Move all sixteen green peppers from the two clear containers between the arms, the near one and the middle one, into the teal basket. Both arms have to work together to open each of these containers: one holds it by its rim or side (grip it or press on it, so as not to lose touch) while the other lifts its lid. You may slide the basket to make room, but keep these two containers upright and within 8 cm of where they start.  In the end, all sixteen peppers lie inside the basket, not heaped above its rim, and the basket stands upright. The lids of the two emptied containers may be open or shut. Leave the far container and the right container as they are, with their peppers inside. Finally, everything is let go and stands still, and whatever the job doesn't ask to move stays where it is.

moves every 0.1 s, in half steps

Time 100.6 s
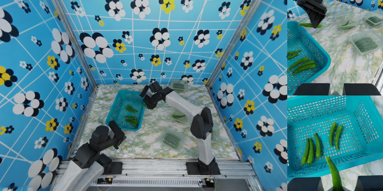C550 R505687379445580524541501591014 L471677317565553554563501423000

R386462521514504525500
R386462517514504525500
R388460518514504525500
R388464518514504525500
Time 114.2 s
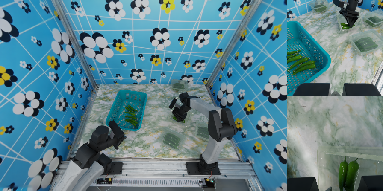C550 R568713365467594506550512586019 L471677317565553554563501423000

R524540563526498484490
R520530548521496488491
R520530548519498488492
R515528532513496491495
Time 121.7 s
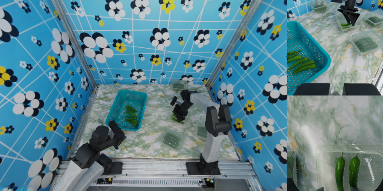C550 R568710364462592491545527585053 L471677317565553554563501423000

R503554536517500494500
R502560538517500494500
R502564538515500493500
R502566538521500490500
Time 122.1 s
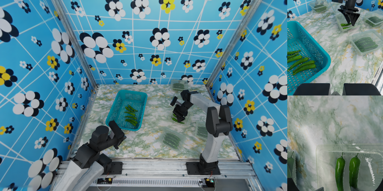C550 R568710364461592492545526585053 L471677317565553554563501423000

R504568541530500485500
R507568549536500481500
R513568559536502477500
R518572562535502473500
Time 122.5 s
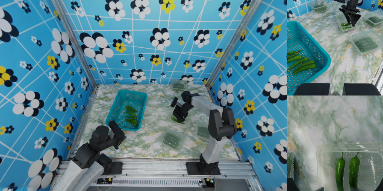C550 R568710363461592499546520587052 L471677317565553554563501423000

R520574564535502473500
R520572564532502475500
R520572566528502477500
R522572566524502476495
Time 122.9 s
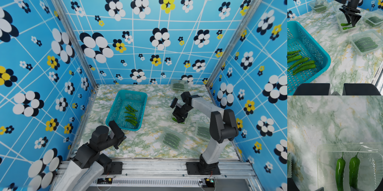C550 R568710363463593504546515587052 L471677317565553554563501423000

R522572564524502478495
R522568564524500478490
R520568568527500474490
R524568570527500472495
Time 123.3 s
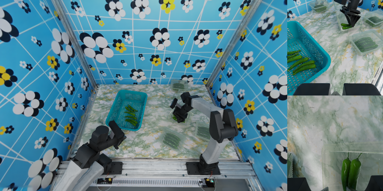C550 R567711363462593503546516587033 L471677317565553554563501423000

R524560570527500474490
R526552567527500474490
R522550564526500476490
R523542552522500478490
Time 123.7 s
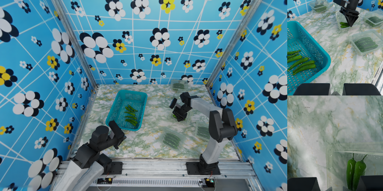C550 R567712365464593506546512588018 L471677317565553554563501423000

R521542552520500478495
R520542544518500482492
R515532532513500485495
R511532529511500487495
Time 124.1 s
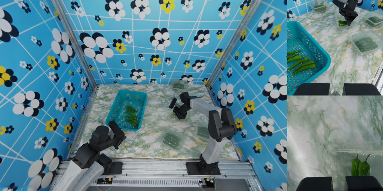C550 R569714368468594511547506588000 L471677317565553554563501423000

R510530523509500489500
R508528517505500490500
R507526515505500490500
R505526513503500492500
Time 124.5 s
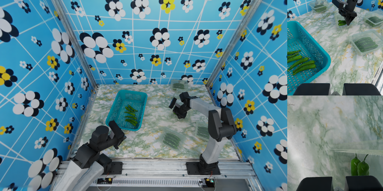C550 R570714370470594513547503588000 L471677317565553554563501423000

R505524511503500492500
R505524507501500494500
R504524504501498494500
R504524502501498494500
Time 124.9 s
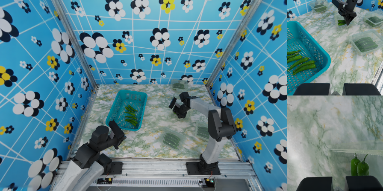C550 R570714371470594514547502588000 L471677317565553554563501423000

R504524502499498494500
R504524500
R504522500
R502522500
R502522498
R502522498
R504522500
R504522500
R501520494
R499518490
R496518484
R494518477
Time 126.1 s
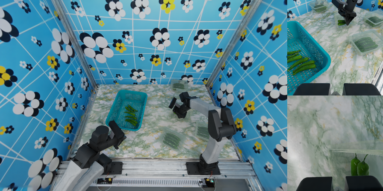C550 R570715371471594515547500588000 L471677317565553554563501423000

R489518469
R486518460496502496500
R488516461492502495500
R486516457490502497500
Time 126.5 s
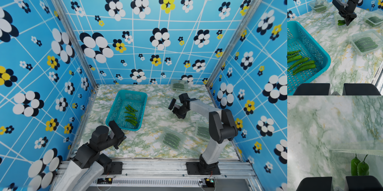C550 R570715371473594520546495588000 L471677317565553554563501423000

R483514450486502499500
R481514446486502499500
R481512446484502501500
R480512440482502500500
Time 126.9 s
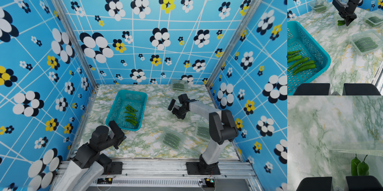C550 R569715371474594522546492588000 L471677317565553554563501423000

R480512436482502502500
R480512434480502502500
R482510436480502502500
R483510440478504502500
